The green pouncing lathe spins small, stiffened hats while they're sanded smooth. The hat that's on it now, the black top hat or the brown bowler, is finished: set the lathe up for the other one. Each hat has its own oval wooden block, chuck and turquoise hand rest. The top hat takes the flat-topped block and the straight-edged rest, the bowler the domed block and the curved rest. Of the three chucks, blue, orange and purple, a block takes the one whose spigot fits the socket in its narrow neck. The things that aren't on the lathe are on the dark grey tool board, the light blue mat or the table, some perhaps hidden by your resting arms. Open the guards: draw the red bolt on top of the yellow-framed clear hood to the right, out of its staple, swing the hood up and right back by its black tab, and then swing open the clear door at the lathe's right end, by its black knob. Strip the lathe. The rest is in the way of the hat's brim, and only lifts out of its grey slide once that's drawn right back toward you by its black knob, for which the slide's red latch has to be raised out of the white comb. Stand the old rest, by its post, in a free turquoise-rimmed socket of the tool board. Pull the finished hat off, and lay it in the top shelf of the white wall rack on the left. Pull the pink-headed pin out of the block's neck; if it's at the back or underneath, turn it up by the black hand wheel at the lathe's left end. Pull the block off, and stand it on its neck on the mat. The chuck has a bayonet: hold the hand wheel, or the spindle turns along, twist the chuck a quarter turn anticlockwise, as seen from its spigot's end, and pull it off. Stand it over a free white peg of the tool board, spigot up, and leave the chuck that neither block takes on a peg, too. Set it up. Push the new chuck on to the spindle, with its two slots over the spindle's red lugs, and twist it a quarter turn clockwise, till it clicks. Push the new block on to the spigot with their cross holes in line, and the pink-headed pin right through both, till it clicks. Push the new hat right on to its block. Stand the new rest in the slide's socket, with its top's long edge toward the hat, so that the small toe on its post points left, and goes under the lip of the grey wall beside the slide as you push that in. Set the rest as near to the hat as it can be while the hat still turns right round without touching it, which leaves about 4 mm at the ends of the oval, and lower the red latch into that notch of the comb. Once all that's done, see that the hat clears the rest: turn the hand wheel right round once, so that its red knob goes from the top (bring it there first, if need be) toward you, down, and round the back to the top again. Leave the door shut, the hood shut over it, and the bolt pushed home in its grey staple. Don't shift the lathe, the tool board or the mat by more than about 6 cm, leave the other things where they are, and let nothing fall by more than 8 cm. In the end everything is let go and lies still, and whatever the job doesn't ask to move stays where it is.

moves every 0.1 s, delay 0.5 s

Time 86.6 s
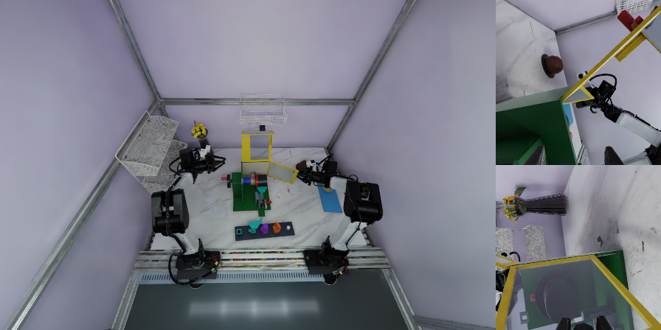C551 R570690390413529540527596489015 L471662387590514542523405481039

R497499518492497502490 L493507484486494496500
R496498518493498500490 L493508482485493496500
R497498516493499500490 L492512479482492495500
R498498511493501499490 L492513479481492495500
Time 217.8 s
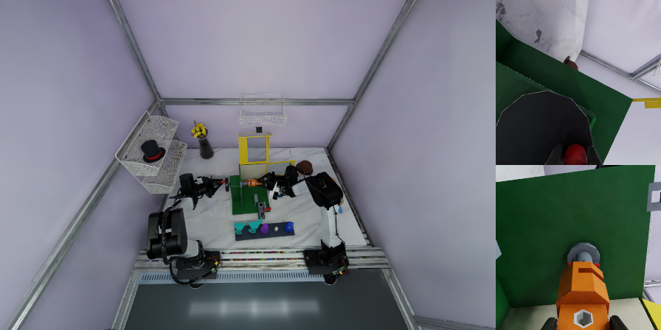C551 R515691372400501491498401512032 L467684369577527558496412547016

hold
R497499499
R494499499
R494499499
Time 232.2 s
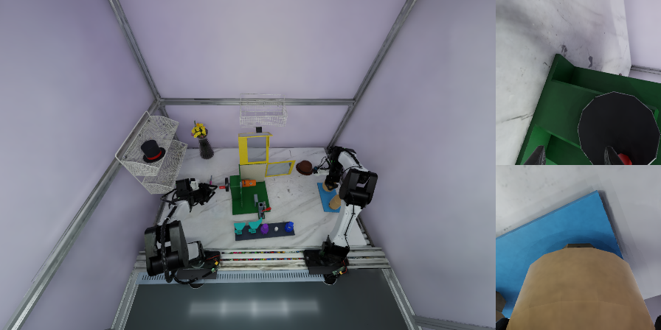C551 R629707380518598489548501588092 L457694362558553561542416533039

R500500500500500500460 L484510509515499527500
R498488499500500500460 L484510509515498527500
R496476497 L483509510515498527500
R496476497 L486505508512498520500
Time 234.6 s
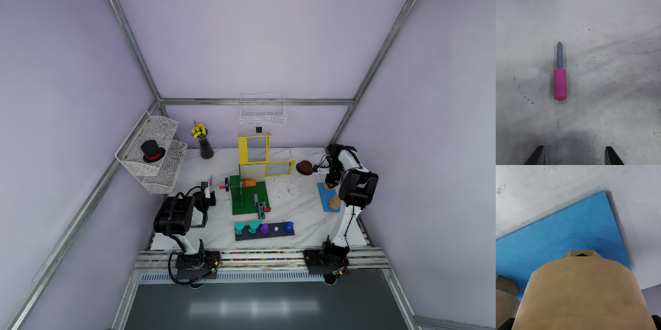C551 R628702380518598488548501588082 L445714371504546589600497497040

L496499498
L498499500
hold
hold
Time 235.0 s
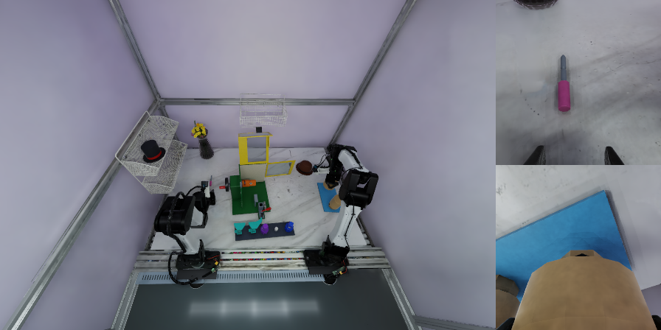C551 R628702380518598488548501588082 L445712371502543590600500498040

L500502499
L500502499
hold
hold
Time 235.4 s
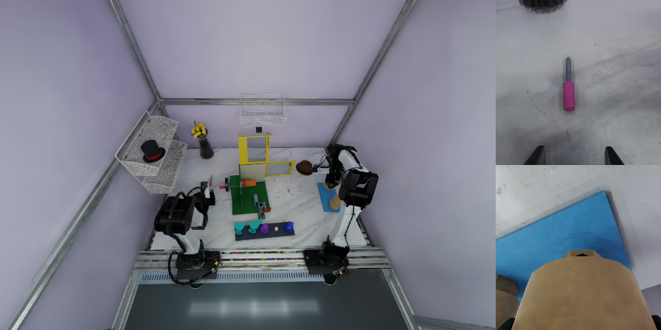C551 R628702380518598488548501588082 L444711371500541591600501499040

hold
R494495499502497504490 L499507513499499500500
R487489498505493507490 L497512527499498500500
R483484498507491509490 L496513537500497500500
R478475497511488511490 L495507542503496500500
R474469499514486513490 L495504541504497500500
R470470498514484515490 L497503532504498499500
R469473500514483516490 L498501524503498499500
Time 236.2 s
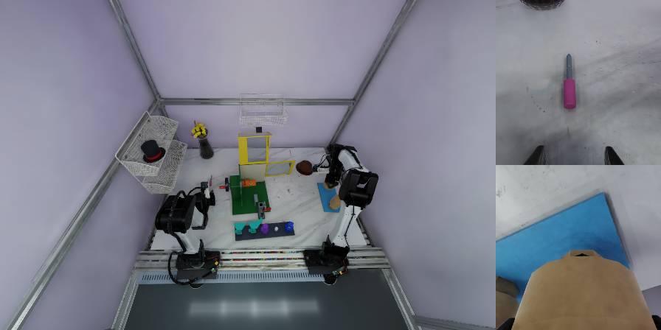C551 R626703380516598490547502588082 L444716373500544590600501500040

R467478500514483516490 L498500512
R465482499514483516490 L498500507
R462483498515482517490 L499500504
R460483499516482518490 L499501504
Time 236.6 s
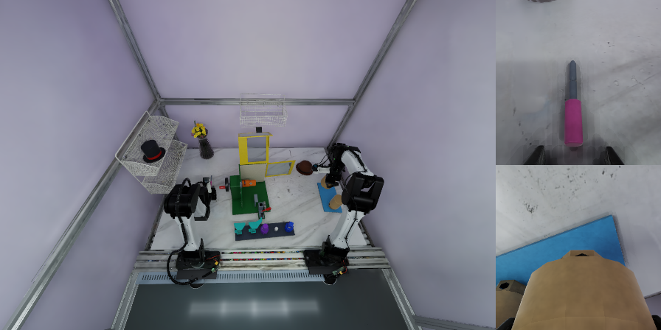C551 R620695378506600502538496593082 L443719385498543590600501502040

R456484500518481518490 L499500504
R454486500518481519490 L499501504
R451488500519481519490 L499501503500500500460
R450488501520481520490 L500501501499500500460
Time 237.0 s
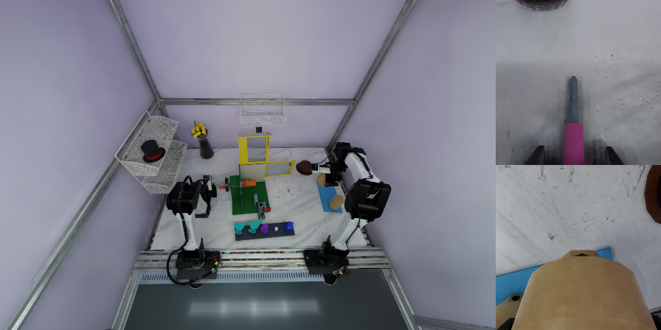C551 R611689376490599513525490596082 L442720387498542591600501502040

R450489502520481520490 L500501500499500500483
R451488502521481520490 L500501500499500500489
R451488503521482520490 L500501499499500500489
R451487502521482520490 L500501499499500500489
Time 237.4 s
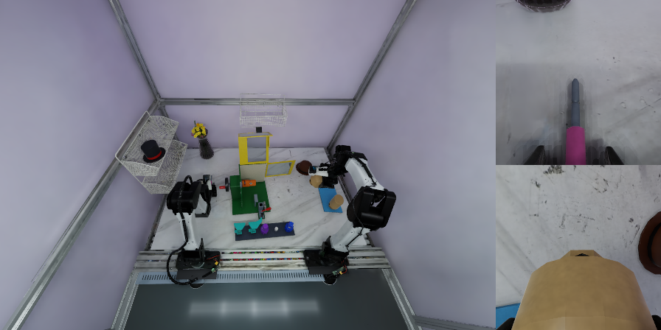C551 R599687374472593522512481597082 L442719388497541591600500503018

R452486502521482520490
R453485502521483520490
R455485503521483520490
R456484503520483520490
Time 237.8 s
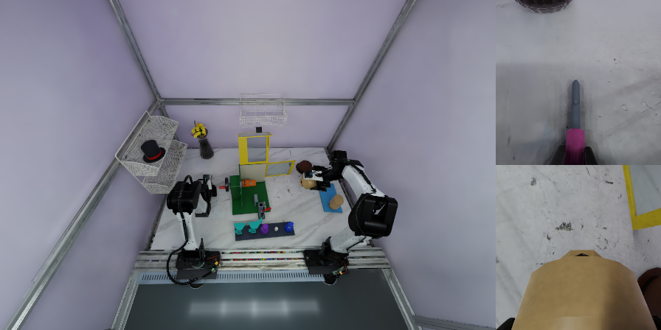C551 R585687371453584528501469595082 L442719389497541591600500503012

R457484505520484520490
R459485505520484520490
R460487505520485520490
R462487506519485520490
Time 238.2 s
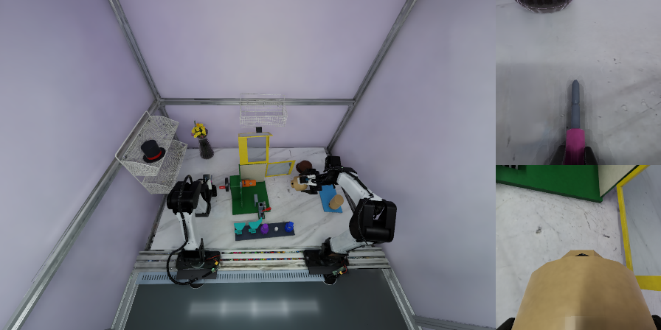C551 R572687369436571530493456590082 L442719389497541591600500503012

R464489508517486519490
R465492509516486519490
R467496509515486518490
R469497509514486518490
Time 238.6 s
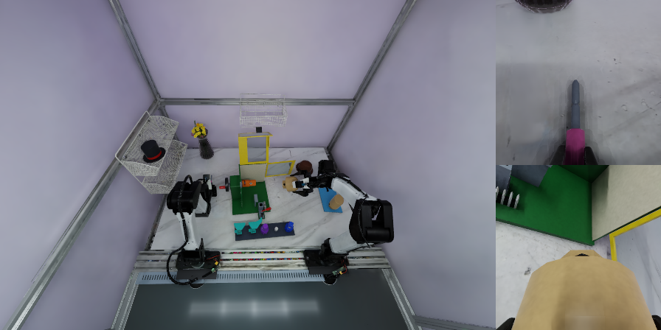C551 R560687368423557529488443581082 L442719389497541591600500503012

R471496509515486518490
R472495509515486517490
R473495508515486517490
R473495507515486516490
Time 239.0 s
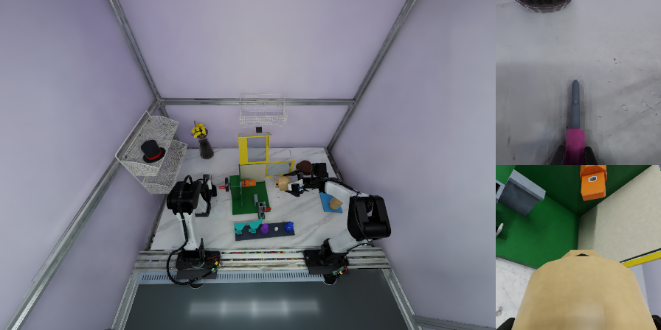C551 R550688370413542525488431572082 L442719389497542591600500503012

R482492504512489513490
R484491502511491511490
R485489502511492510490
R484493501510492509490
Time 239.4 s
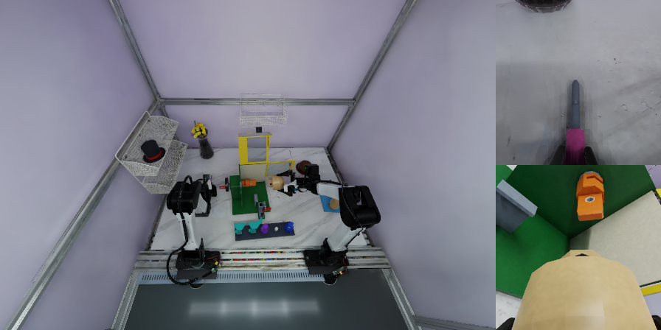C551 R541691373406528518490424564082 L442719389497542591600500503012

R487495500507493507490
R490493500506495505490
R491491501506496504490
R490492501505497504490
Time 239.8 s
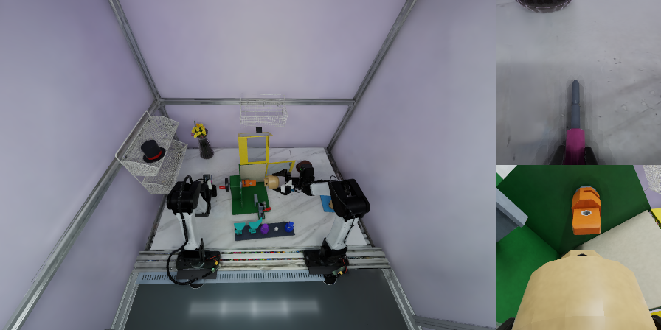C551 R536692375403518513493418557082 L442719389497542591600500503012

R489494501505497503490
R490496502504498503490
R492496503504499502490
R496496504504499502490
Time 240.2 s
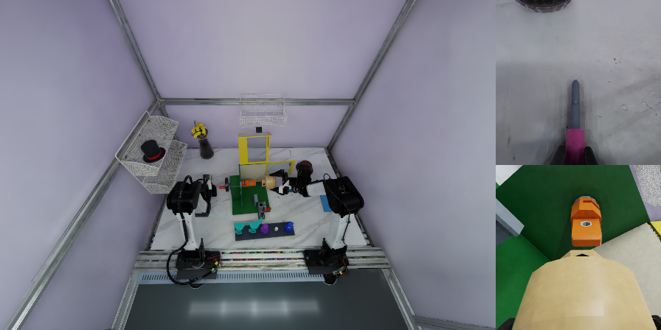C551 R532692374401514510494416554082 L442719389497542591600500503012

R498496505504500502490
R499497506504500502490
R499497505504500502490
R499498505503500501490
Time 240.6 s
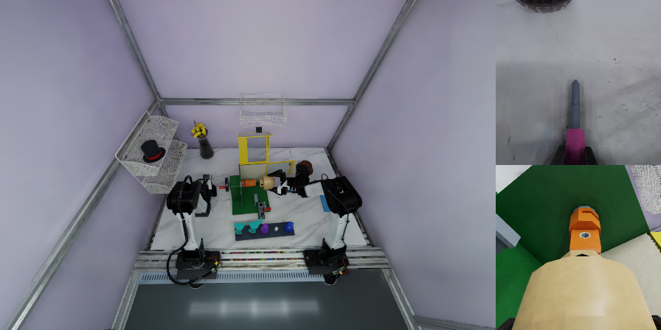C551 R529691373401512508494416554082 L442719389497542591600500503012

R500498504
R500497503
hold
hold
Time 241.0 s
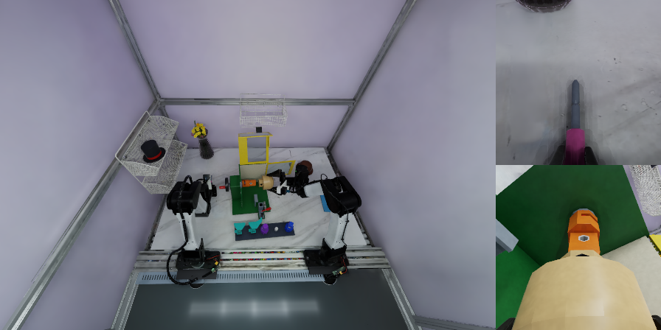C551 R529691374401512508494415553082 L442719389497542591600500503012

hold
hold
R498502499497500500490 L500486496
R496503498495500500490 L501472493
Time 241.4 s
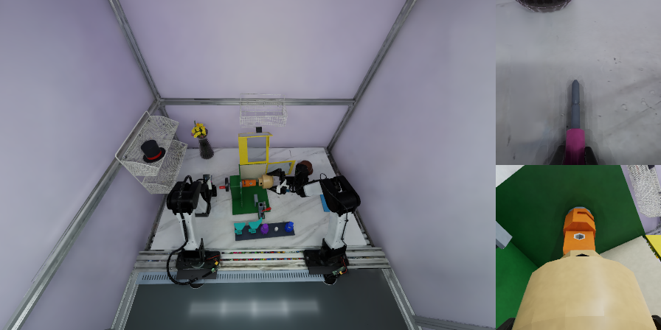C551 R529690375401511508495414551082 L442719388497542591600500503012

R495503497494500500490 L501466493
R493502497496500500490 L502456494502500500490
R492501498 L504455490501500500490
R493501499 L506459486500499500490
R495501500 L507460482499499500490
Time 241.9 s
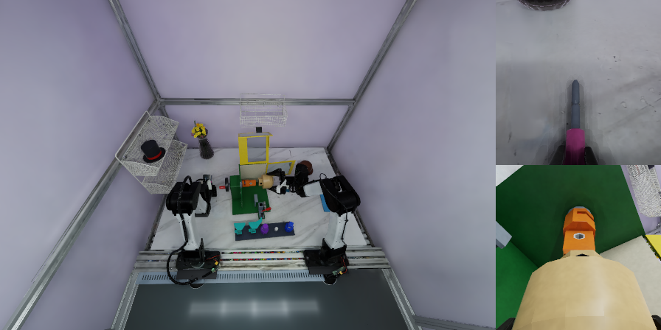C551 R529691375401511508495415552082 L442719386497545589600500503012

R497500501 L507465479496498500490
R499500501 L507465475494498500490
L504474484496498500490
L503473486496497500490
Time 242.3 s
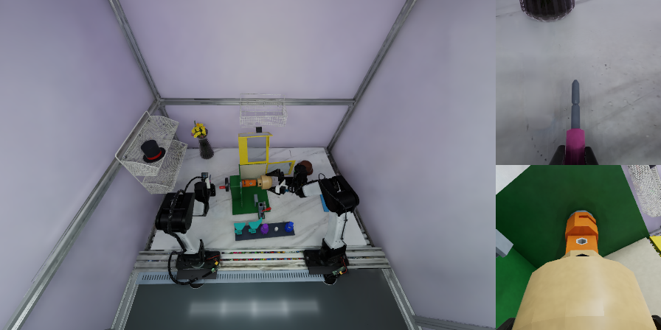C551 R527691374401511507494417555082 L443705382497545589600500503012

L504467486496497500490
L507455483498497499490
L504456491502497499490
L505460489500497499490
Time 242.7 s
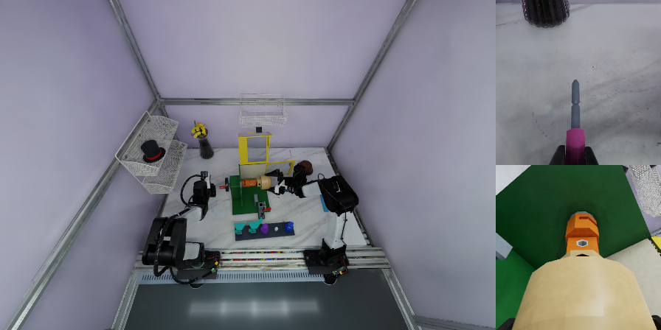C551 R526691374401511507495417555082 L446696373497550586600500503012

L507465485497497500490
L511457481498497500490
L514449481500496499490
L515451480499495499490
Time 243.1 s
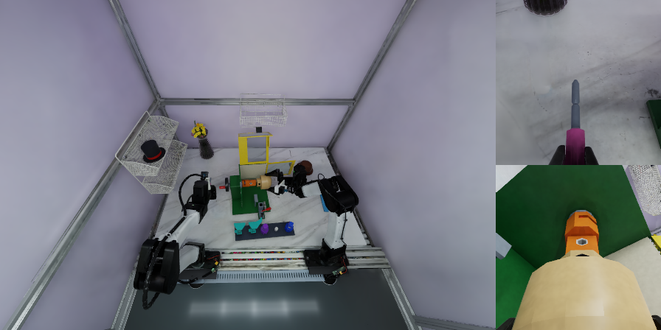C551 R526691374401511508495417555082 L449688366497556583600500504012

L515458480497495499490
L517462480497494499490
L519463480497493499490
L521464482498493499490
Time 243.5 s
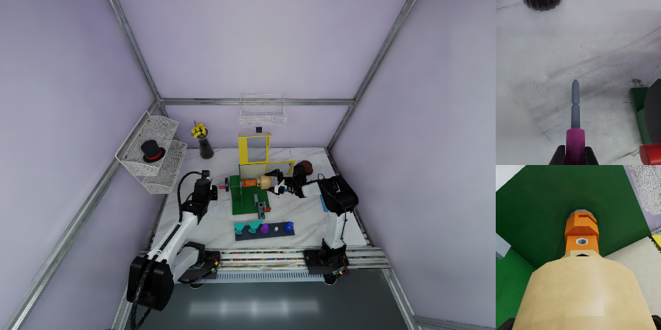C551 R526691374401511508495417555082 L453680359497562579600501503012

L522466484498492499490
L523468484498491499490
L523469486498491498490
L514474492500491498490
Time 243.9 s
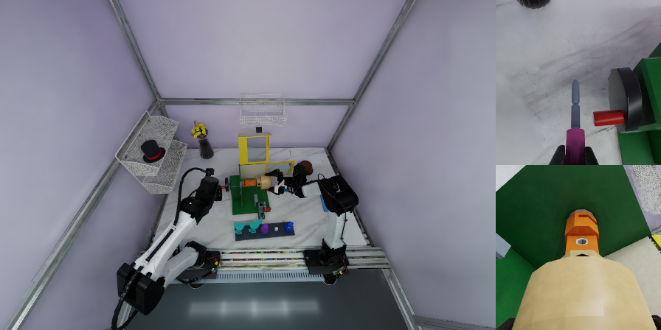C551 R526691374401511508495417555082 L462671351497567574600501502012

L510477494501491498490
L509479495501492498490
L513477496502494497490
L512478498503495497490
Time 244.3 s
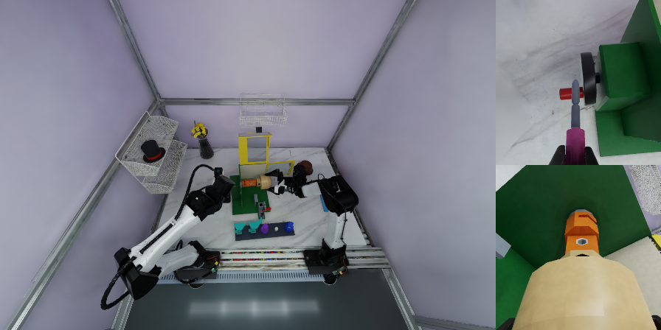C551 R526691374401511508495417555082 L473663344496573569600503502012

L509480499503495497490
L508482501504496497490
L508483503504496497490
L509483503504497497490
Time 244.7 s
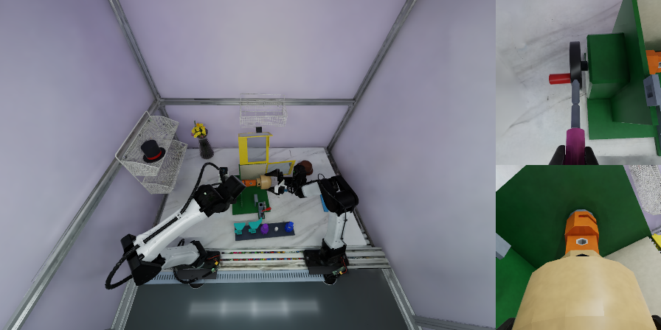C551 R526691374401511508495417555082 L477660340493576565600504506012

L510482504504497497490
L510482503504497497490
L508484505505497497490
L505486506505498497490
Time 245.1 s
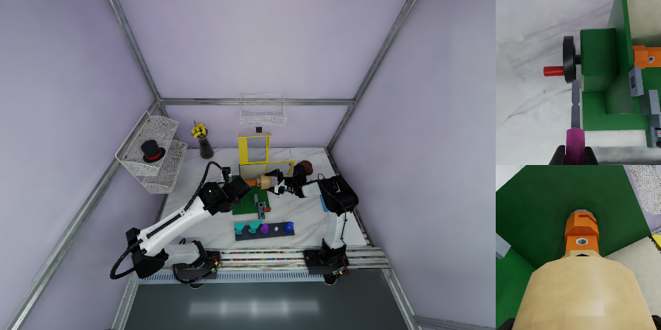C551 R526691374401511508495417555082 L479658338491577563600504508012

L503487507505498497490
L504487507506498497490
L504486508506498497490
L505486508506499497490
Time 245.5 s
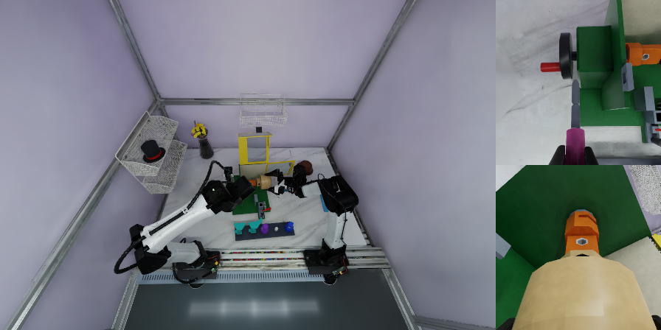C551 R526691374401511508495417555082 L482657337491578562599504509012

L505488507505499497490
L504493505504499498490
L503497504
L503499502
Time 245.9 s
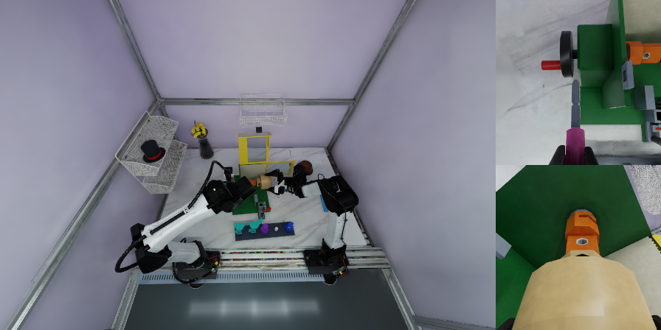C551 R526691374401511508495417555082 L481656337490578562599504510012

L502499501
hold
hold
hold
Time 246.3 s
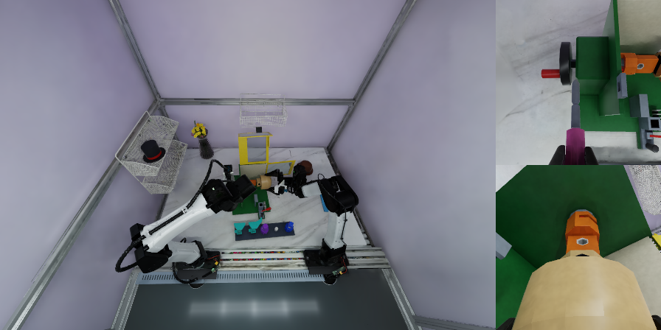C551 R526691374401511508495417555082 L482654338491575565599502511012

hold
R497500500
R495500500
R493500500
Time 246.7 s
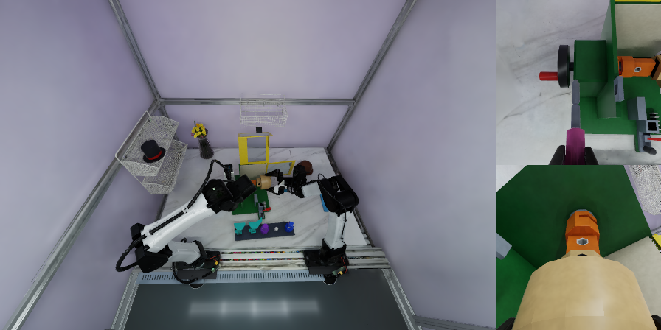C551 R526691374401511508495417555082 L482654339491575566599502512012

R493500501
R494500503
R493500503
R494501502
R495501502
R496501502
R497501502
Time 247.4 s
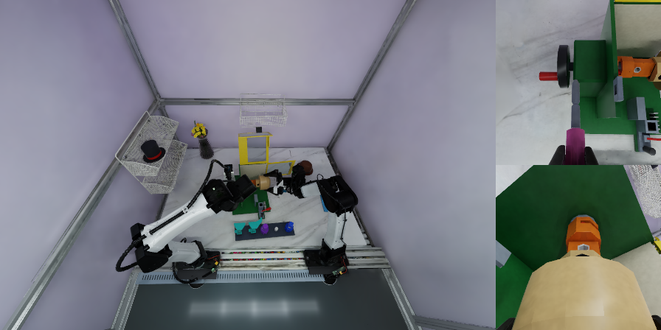C551 R524691373401511507495417555082 L483653339491575566599502512012

R498501502
R498501502
R498501502
R498501502
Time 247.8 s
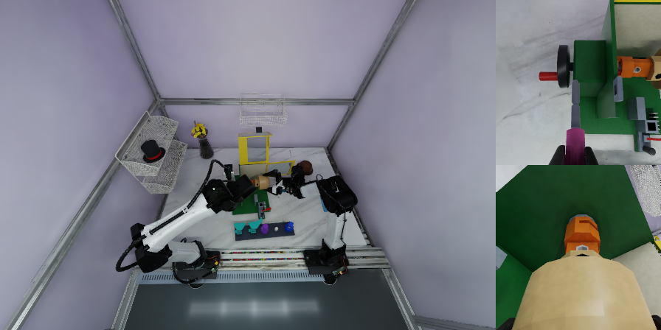C551 R523691373401511508495417555082 L483653339491575566599501512012

R499501502
R500502501
R500503501
R500503501
R501502501
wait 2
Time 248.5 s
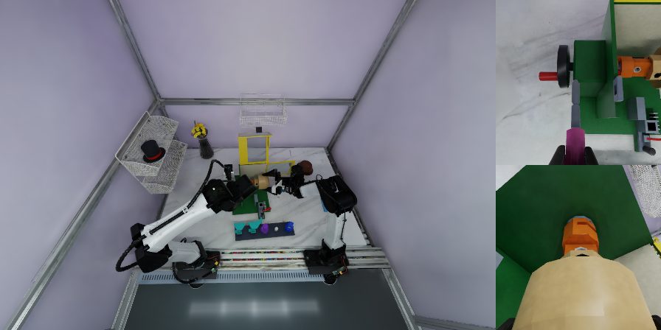C551 R522691373401511508495417555082 L483653339491575566599501512012

hold
R495500499
R490500499
R486500499
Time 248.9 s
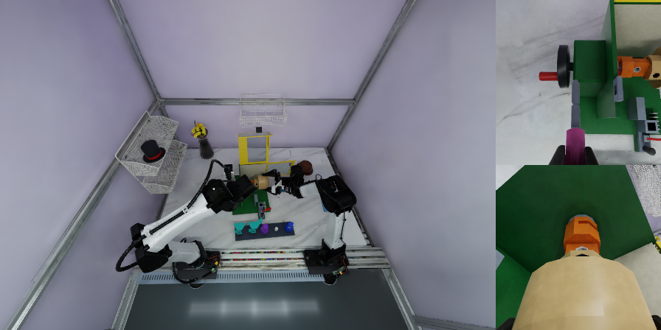C551 R522691374401511507495417555082 L483653339491575566599501512012

R485500500
R487500500
R492500500
R493500500
R492500500
R490500500
R490500500
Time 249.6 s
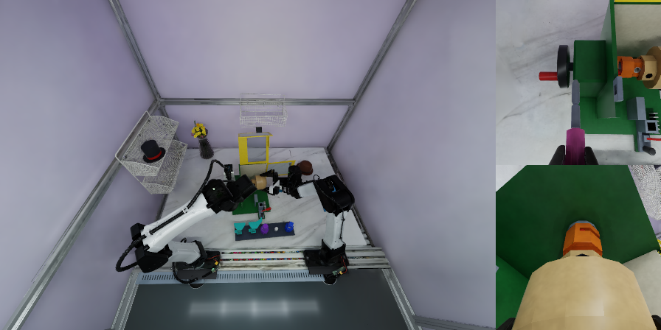C551 R518691373401511507494417555082 L483653339491575566599501512012

R493500500
R496501501
R497501501
R497501500
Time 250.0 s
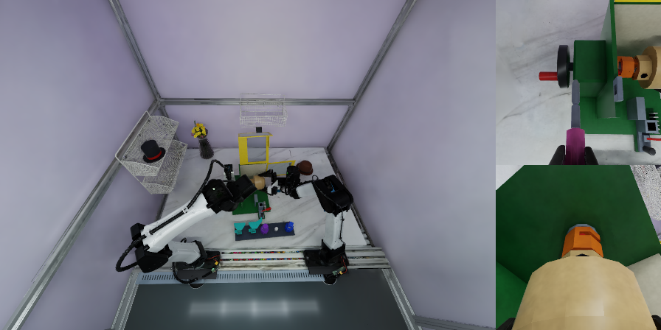C551 R516691373401511507494417555082 L483653339491575566599501512012

R497501500
R497501500
R498501500
R498501500
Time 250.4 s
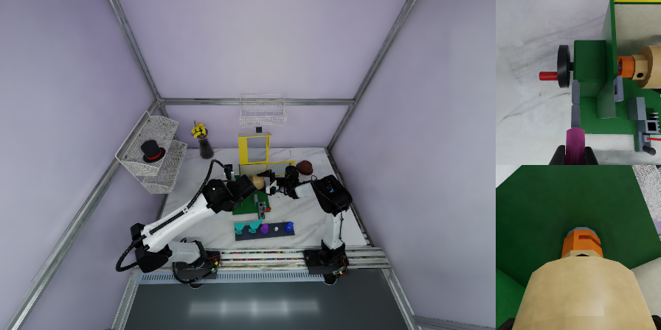C551 R515691373401511507495417555082 L482653339491575566599502512012

R498501500
R498501500
R498501500 L514505499
R498501500 L528510498
R498501499 L537514498
R498501500 L537515500
R498500500 L536513502502497498490
R498501499 L537511503503497497490
R498501499 L535516509500496497490
R498501500 L532521513498496497490
R498501500 L523519513498497498490
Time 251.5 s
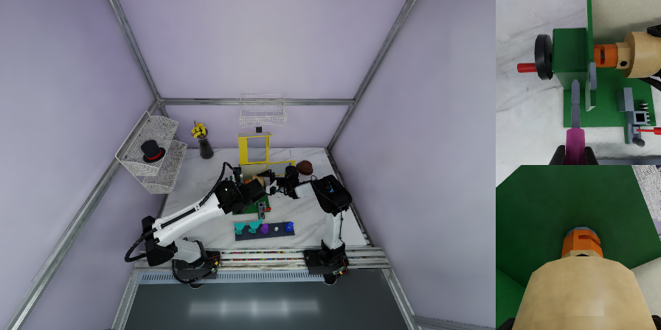C551 R515691373401511507495417555082 L493659337492577564600504508012

R498500500 L515520514495498497490
R498501500 L508519517494498496490
R498501499 L505519519493498496490
R498501500 L505519516494500498490
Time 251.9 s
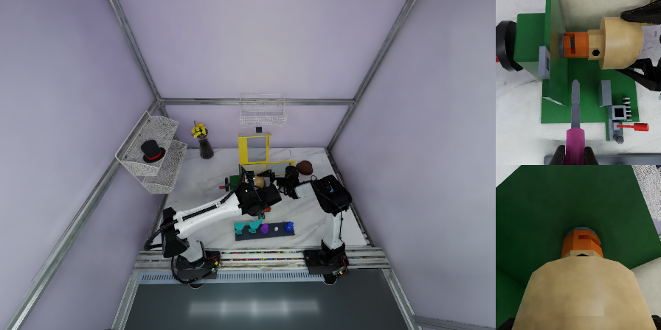C551 R515691373401511507495417555082 L505664337491578563599504509012

R498500500 L505515509495501499490
R498501499 L504513508497502500490
R498501499 L501512509
R498501500 L499512511
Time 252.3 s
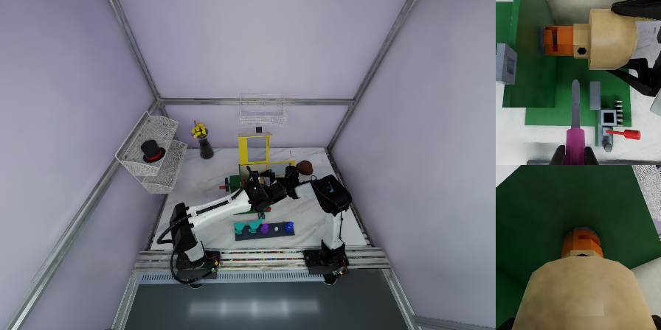C551 R515691373401511507495417555082 L508670342491581559599502513012

R498500499 L498514511
R498501499 L498515510498501502490
R498501500 L498515510497501502490
R498500500 L497514509497501502490
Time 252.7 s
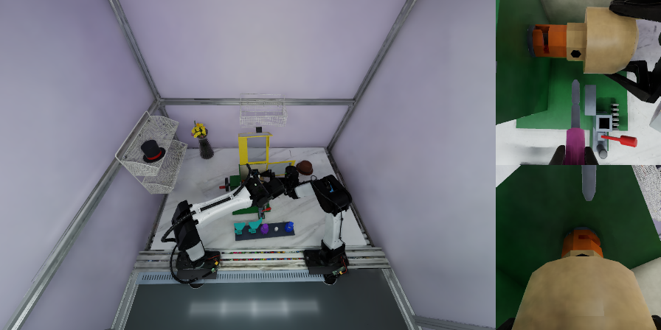C551 R515691373401511507495417555082 L510672344493582556599500512012

R498501499 L497513506
R498501499 L498511504
R498501499 L498510502
R498501500 L497510502
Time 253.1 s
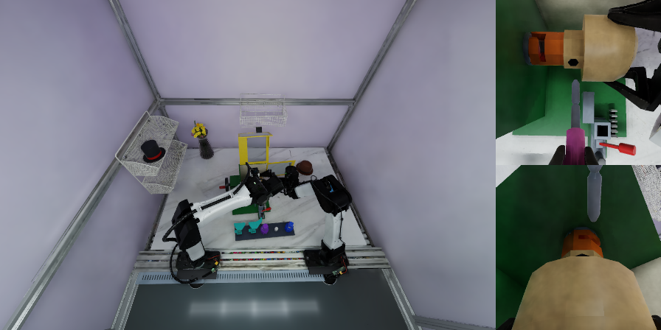C551 R515691373401511507495417555082 L510673347493582556599499512012

R498501500 L497510502
R498501500 L497510502
R498501499 L498508502
R498501499 L499505501
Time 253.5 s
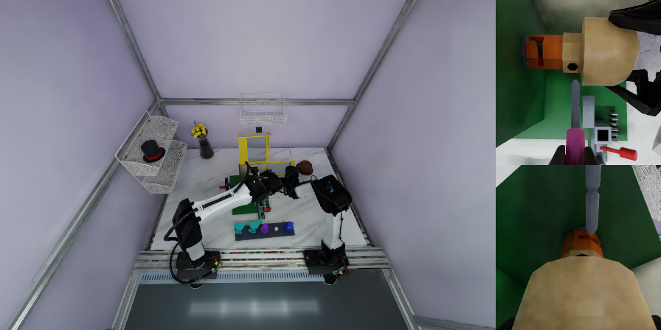C551 R515691373401511507495417555082 L510674348494583556599499512012

R498501499 L500502500
R498501500
R498501499
R498501500
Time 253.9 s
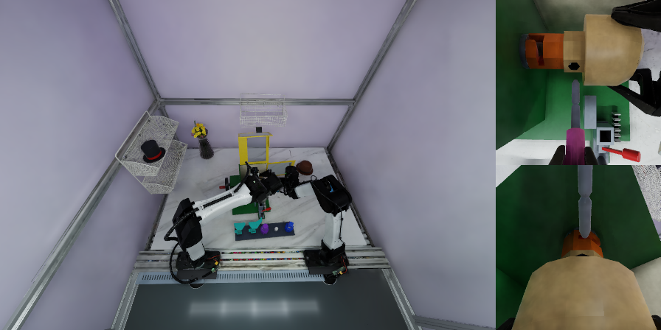C551 R515691373401511507495417555082 L509676349493583555599501512012

R498501499 L498500503
R498500499 L498501506
R498501500 L498501507
R498501500 L499502507
R498501499 L500504507
R498501499 L500504505
R498500500 L501503503
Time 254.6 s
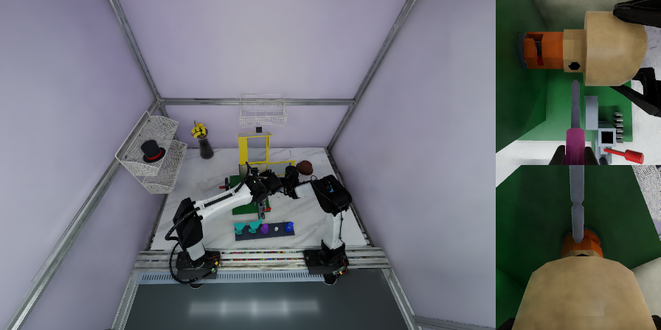C551 R515691373401511507495417555082 L509677349492584554599502512012

R498500500 L501501501
R498501499
R498501499
R498500499
